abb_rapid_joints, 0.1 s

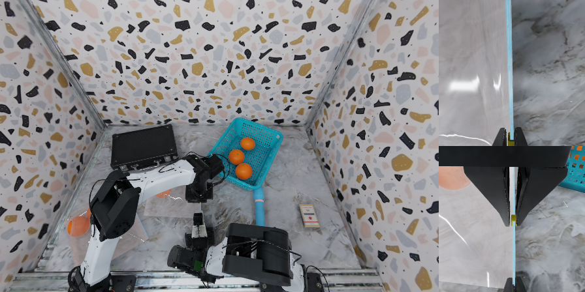R joints 79 116 42 19 68 53, 213 0 22, 95 5 -32, 5 -100 1, 1. L joints -47 126 97 -63 -1 -49, 284 2 37, 2 1 -100, 4 -100 0, 5. Camera -57 -55 792, 64 -2 -77, -1 -100 2
T_ROB_R: MoveAbsJ [78.9,116.3,41.7,18.9,67.6,52.5], vmax, fine, tool0;
T_ROB_R: g_MoveTo 1.2;
T_ROB_L: MoveAbsJ [-47.2,125.8,97.4,-62.5,-1.1,-49.4], vmax, fine, tool0;
T_ROB_L: g_MoveTo 5.1;

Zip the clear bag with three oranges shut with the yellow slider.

T_ROB_R: g_MoveTo 0.0;
T_ROB_L: MoveAbsJ [-48.8,126.0,96.9,-67.4,5.2,-51.3], vmax, fine, tool0;
T_ROB_L: g_MoveTo 0.0;
